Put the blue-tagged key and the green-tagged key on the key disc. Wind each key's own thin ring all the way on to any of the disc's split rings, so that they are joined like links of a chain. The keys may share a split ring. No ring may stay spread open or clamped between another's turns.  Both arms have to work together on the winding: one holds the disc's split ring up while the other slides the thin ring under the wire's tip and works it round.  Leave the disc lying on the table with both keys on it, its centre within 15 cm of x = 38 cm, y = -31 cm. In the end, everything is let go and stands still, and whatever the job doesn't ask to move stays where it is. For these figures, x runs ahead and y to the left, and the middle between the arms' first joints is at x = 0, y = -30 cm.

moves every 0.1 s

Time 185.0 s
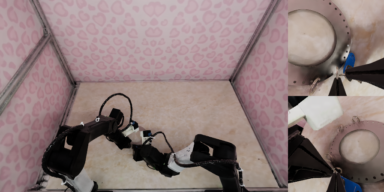C550 R484713341437546562575556534002 L477719340542590492561465428001

L499501497
L499501497
L499501497
L499501497
L499501497
L499501498
L499502497
L499502498
L499502498
L499501498
L499501498
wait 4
L500500499
L501500499
L501499498
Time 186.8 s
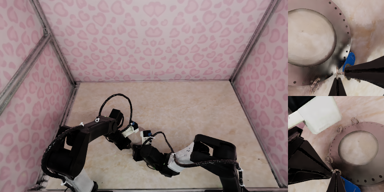C550 R484713341437546562575556534002 L477719339542590492561465429001

L501499499
L501498499
L501499499
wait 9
L501500499503499496500
R501500500 L501500499505498493500
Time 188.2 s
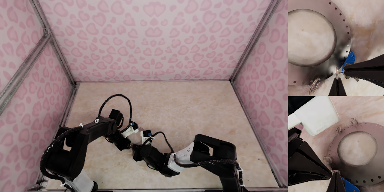C550 R484713341437546563575556534002 L477719338542590494561466429001

L501500500507497491500
R501501500 L503499501507496489500
R502501500 L505499501507496487500
R502502500 L505498501507496486500
R503502501 L505498501507496486500
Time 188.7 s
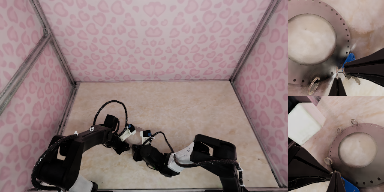C550 R484713341436546562574557535002 L477720338551586505562468428001

R503503501 L505497501507496486500
R504503501 L505497501507496486500
R504504501 L505497502507497486500
R505506501 L505496505508496486500
R504506499 L505494512511495486500
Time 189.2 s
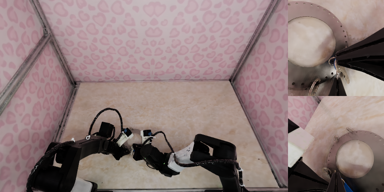C550 R484713342437545563574557534002 L477722333561578511560462430001

R503506498 L504492515513494487500
R503506498 L504492516514494487500
R502504498 L503491518512496490500
R501503498 L502490518510497493500
R499501499 L501490518508498496500
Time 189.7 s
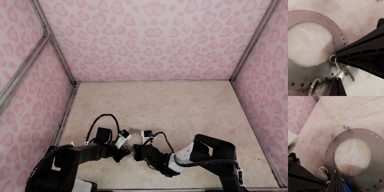C550 R485714342438546563575556534002 L478722334568571519560462430001

L500492515507498497500
L500494513506499497500
L500494512506499497500
L500495510505499498500
R498499499 L501497507503500499500
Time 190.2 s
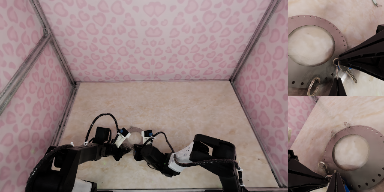C550 R486714342438546564576556533002 L478721336569568523560464429001

R498499498 L501498504
R498499498 L501499503
R498499498 L501499502
R498499498 L500499502
R498499499
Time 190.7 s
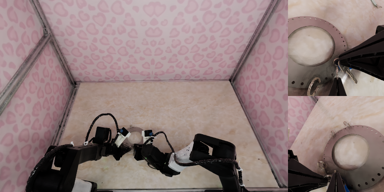C550 R486714343438546564576556533002 L478720337569568524560464429001

hold
R499499499
hold
hold
hold
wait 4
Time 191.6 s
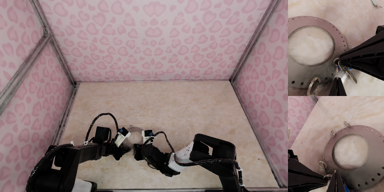C550 R486714343438546564576556533002 L478720337569568524560463429001

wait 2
R501498497
R503497495
R504496493
R506495491
R503491493502500499498 L500500499497502504500
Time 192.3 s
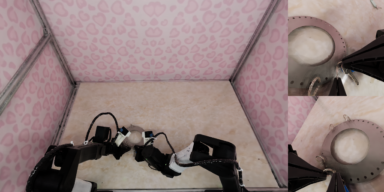C550 R487715341437547562575556534002 L478720338570568524560464428001

R500489495503499498498 L500500498493504509500
R498489497504499497498 L499501497489505513500
R498489499505499496498 L496507491485506516500
R498488502504500497498 L493515482480506519500
R498487505504501498498 L491518478478506521500
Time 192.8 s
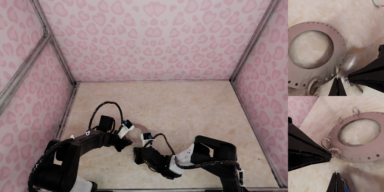C550 R486715338436548561576553538002 L480715344564575516558467426001

R497487507503502499498 L491517477482504517500
R497487508503502500498 L489516477486502513500
R498488507502502501498 L488516476489500510500
R500489507502503500498 L490515480491500508500
R500490507502503500498 L492513483493500507500
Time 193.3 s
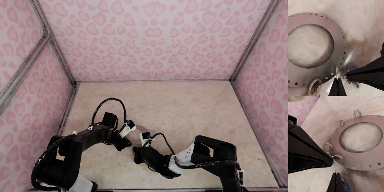C550 R485715339436548560576552539002 L479716342557581508559466427001

R500490507502503500498 L493512484493500506500
R500490507502503501498 L495510485494500505500
R501490506502503501498 L496508488495500503500
R502492506502503500498 L497507491496500502500
R502493505502503500498 L498504495
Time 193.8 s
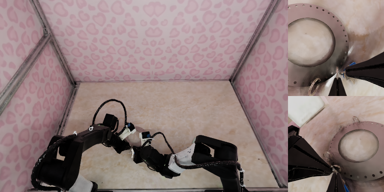C550 R484713339437547561576552539002 L478718338554584504560465428001

R501495504 L499502498
R502498502
hold
hold
hold
